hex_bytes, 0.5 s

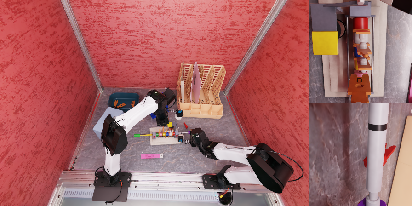R 272 822 411, -5 64 77, -5 -77 64, 35. L 72 684 402, 24 97 1, 7 -1 -100, 15. Camera 872, 2 77 63, 100 -2 0

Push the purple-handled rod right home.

8027FF7FD8008008009E87F78038097FE7FE7FFFFF
